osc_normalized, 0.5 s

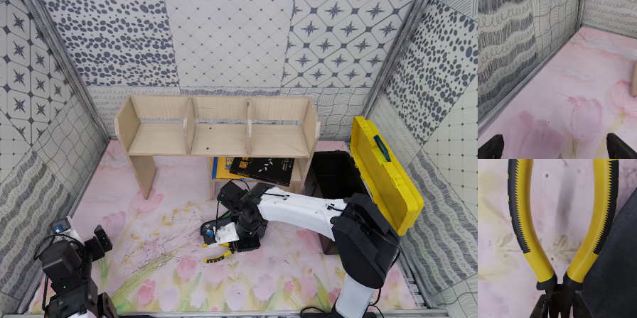R 204 -33 67, -5 18 -98, 98 21 -2, 19. L 212 418 119, 82 43 -38, 47 -88 1, 88. Camera -117 -17 799, 68 -2 -73, -2 -100 1

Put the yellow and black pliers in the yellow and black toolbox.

[-0.019, -0.317, 0.182, -0.083, -0.012, -0.495, 1.00, 0.000, 0.000, 0.000, 0.000, 0.000, 0.000, -1.00]
